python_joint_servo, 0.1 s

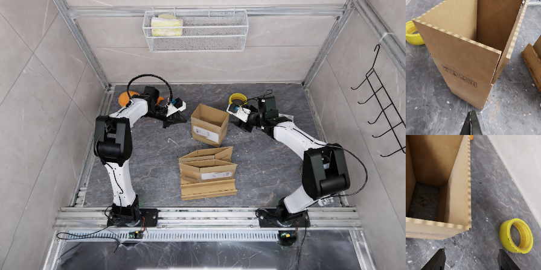R joints 14 91 57 -7 -26 -49, 401 -126 154, 54 59 -60, 84 -39 38, 56. L joints -8 118 86 -46 58 72, 402 108 124, 1 -86 -51, -100 -3 4, 0. Camera -150 13 922, 51 1 -86, 0 -100 -1
right.servo_j([0.251, 1.588, 0.995, -0.129, -0.455, -0.861])
right.gripper.move(0.056)
left.servo_j([-0.137, 2.052, 1.504, -0.794, 1.014, 1.260])
left.gripper.move(0.000)

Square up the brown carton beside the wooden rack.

right.servo_j([0.251, 1.614, 0.992, -0.122, -0.462, -0.874])
left.servo_j([-0.146, 2.054, 1.518, -0.791, 1.012, 1.265])
